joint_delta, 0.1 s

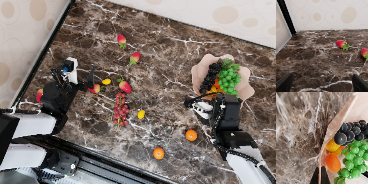R joints 19 93 50 -10 15 -71, 389 -215 78, 63 -5 -78, 78 -6 63, 4. L joints 1 93 11 68 -4 3, 363 317 106, 97 7 -23, 6 -100 -7, 94. Camera 156 14 748, 27 9 -96, 33 -94 0

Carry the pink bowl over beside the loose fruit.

R572464484499540538496
